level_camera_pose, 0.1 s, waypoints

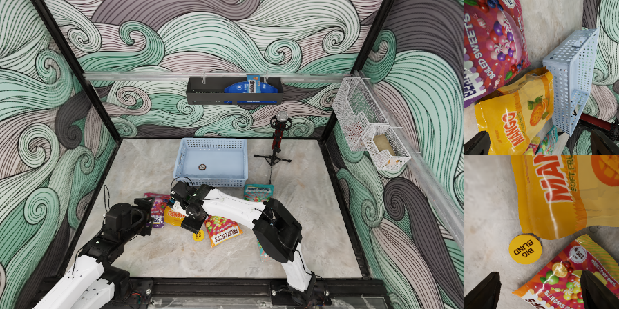R -142 817 346, -22 97 13, 39 -3 92, 67. L -306 779 373, 21 57 79, 15 -82 55, 85. Camera 912, 0 77 64, 100 0 0
R465704337478597513539497592067 L424695343521557579515418555085

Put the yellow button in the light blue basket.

R466710332485599504522499598068 L423696342521559578516419557086
